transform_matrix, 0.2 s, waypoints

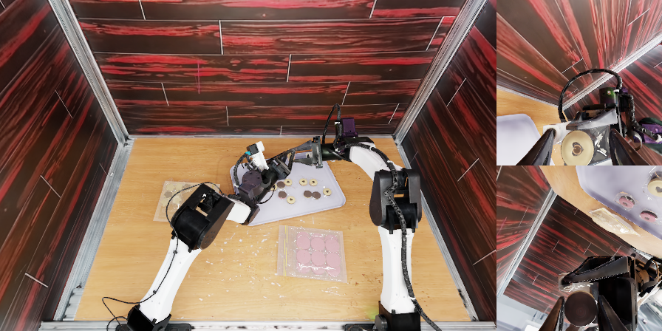R 510 -100 160, 5 98 -21, -85 -7 -53, 29. L 506 -78 170, 75 -62 23, -50 -31 81, 52. Camera -126 52 899, 63 0 -78, 0 -100 0
right matrix: 0.528 -0.848 0.053 0.510 -0.204 -0.066 0.977 -0.100 -0.824 -0.526 -0.207 0.160; gripper: 0.029
left matrix: 0.432 -0.501 0.750 0.506 0.720 -0.309 -0.621 -0.078 0.542 0.809 0.227 0.170; gripper: 0.052

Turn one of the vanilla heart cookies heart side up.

right matrix: 0.534 -0.844 0.053 0.511 -0.207 -0.070 0.976 -0.100 -0.819 -0.532 -0.213 0.160; gripper: 0.026
left matrix: 0.450 -0.494 0.744 0.504 0.702 -0.319 -0.637 -0.082 0.552 0.809 0.204 0.164; gripper: 0.037
